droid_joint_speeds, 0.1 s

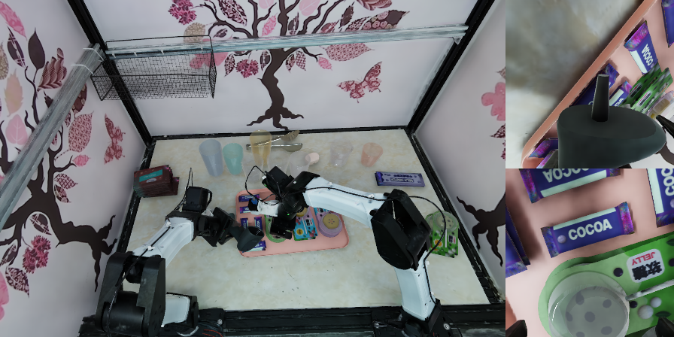R joints 48 120 93 -51 -7 -32, 284 43 59, 4 24 -97, 98 -18 0, 90. L joints -8 78 36 -25 33 -64, 260 187 66, 27 -56 -78, 69 -45 57, 33. Camera -120 76 886, 60 5 -79, 2 -100 -5

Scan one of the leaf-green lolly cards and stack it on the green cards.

[0.00, 0.01, -0.04, 0.05, 0.00, 0.00, 0.00, 0.00, 0.00, 0.00, 0.00, 0.00, 0.00, 1.00]
